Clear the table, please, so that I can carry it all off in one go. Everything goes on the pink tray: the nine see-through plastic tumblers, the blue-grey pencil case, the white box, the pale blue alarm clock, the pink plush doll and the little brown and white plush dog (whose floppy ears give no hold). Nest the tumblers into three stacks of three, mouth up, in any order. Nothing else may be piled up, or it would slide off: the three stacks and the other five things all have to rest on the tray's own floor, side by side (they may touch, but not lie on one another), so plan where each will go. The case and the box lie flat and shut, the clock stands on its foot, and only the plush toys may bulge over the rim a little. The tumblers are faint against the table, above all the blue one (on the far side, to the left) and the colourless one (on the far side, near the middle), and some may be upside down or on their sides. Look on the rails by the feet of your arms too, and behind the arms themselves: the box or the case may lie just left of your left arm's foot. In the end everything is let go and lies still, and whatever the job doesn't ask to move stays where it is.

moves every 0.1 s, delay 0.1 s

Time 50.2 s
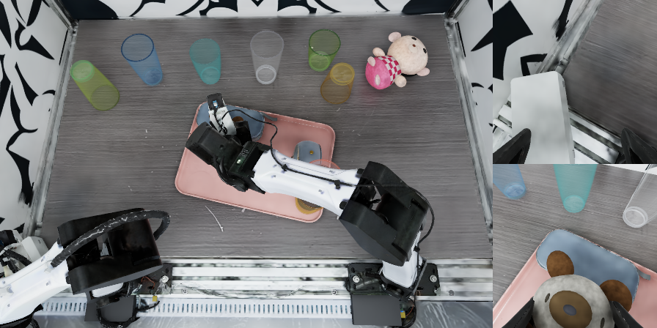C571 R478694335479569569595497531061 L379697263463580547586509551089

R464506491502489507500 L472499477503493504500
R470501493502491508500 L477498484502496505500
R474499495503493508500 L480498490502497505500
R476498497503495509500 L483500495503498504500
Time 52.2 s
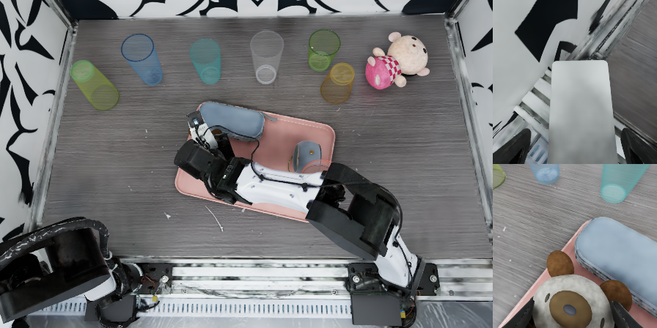C571 R466704331468567567590501543061 L368702254458578547578504563089

hold
R502502499
R503502499
R502501500
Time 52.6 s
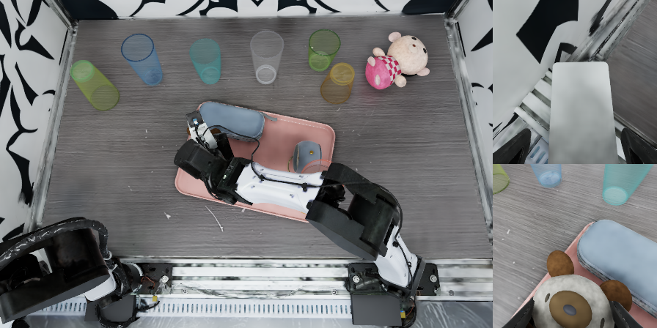C571 R465704332467566567590502543061 L368702255458577547578504563090

hold
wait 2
R500506500 L500506502500499500500
R499513499500499501500 L499512503499498500500
R500519500 L497517505
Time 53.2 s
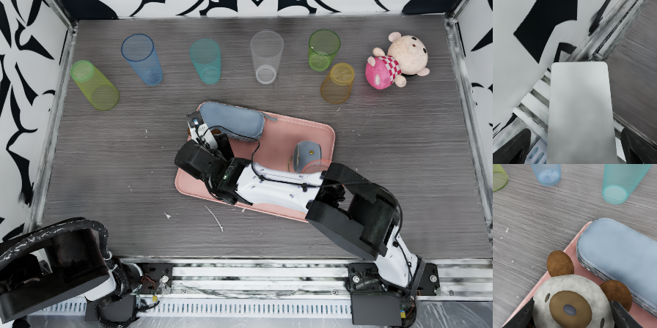C571 R465704331467566567590502543061 L369703255458577548578504563090

R500522501 L494517503499498502500
R500518502 L492513500498497502500
R499513503 L491511499498497503500
R499509503 L490508499497498503500
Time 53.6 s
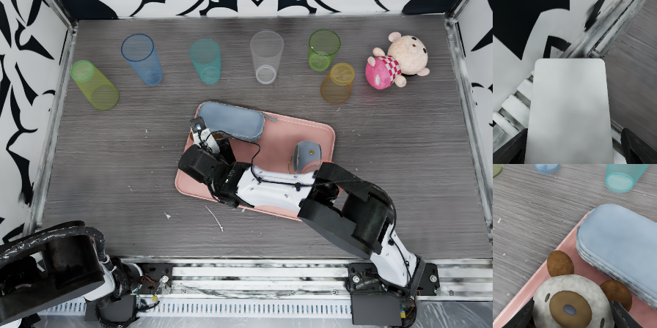C571 R466710331466567566590503543061 L369709258459577548577502563090

R499509503 L491507498498498502500
R500509503 L493507498498498501500
R501509503 L494507498
R502508502 L495507499
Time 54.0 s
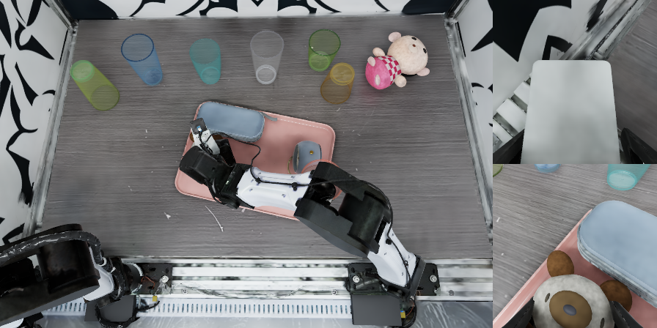C571 R465712331465566566590503544061 L368711259458577548577502564090

R502507502 L496506498
R501505502 L496505497497499500500
R501504503 L497504496
R501504503 L497503496
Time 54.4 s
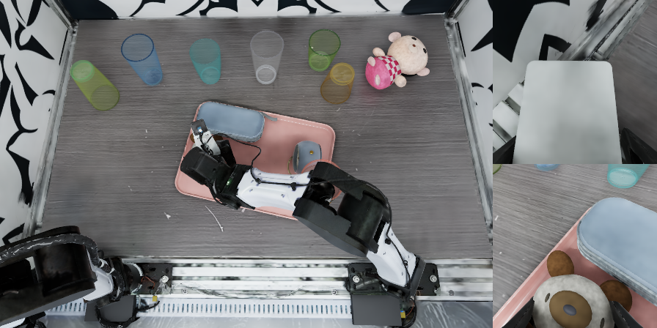C571 R465713331465566566590504544061 L368713261458577549577501564090

R501504503 L497502495497499500500
R501504501 L498502495497499500500
R500502501 L498502495497499500500
L498501495497500500500
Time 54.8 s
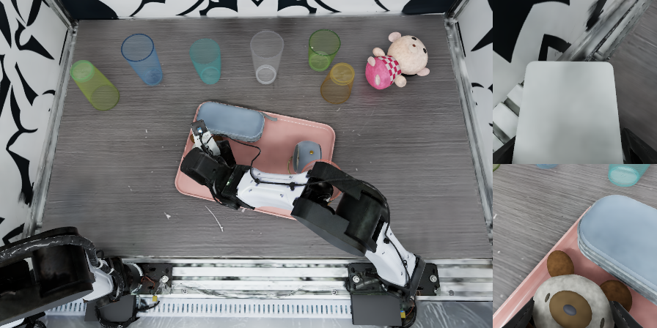C571 R465714331465566566590503544061 L368713261458577549577501564090

L498501495
L499501496
L498500496
L498499497
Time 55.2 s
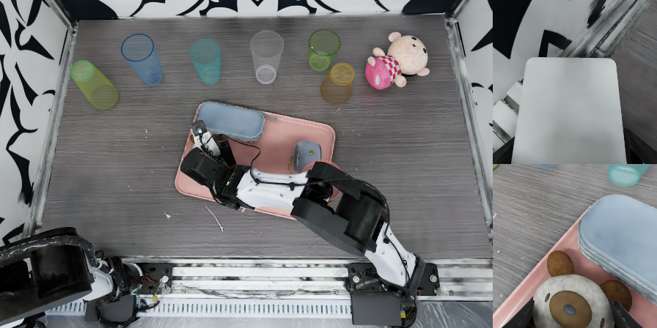C571 R465714331465566566590503544061 L368714260459578547577501564090

L498498498
L497498499
L497498499
L498498499
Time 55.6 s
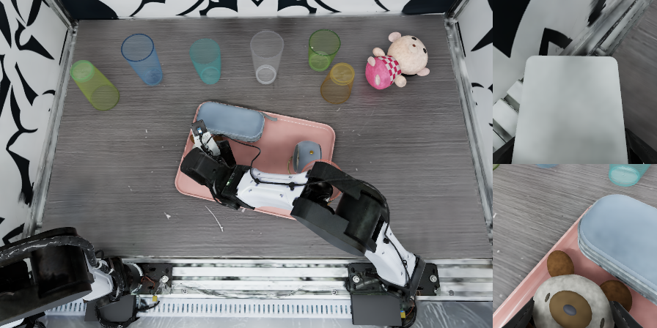C571 R465714331465566566590503544061 L368714260459578547577502564090

hold
hold
R500500500499500500518 L500499501500500501494
R500500500499500500518 L500499501500500501494
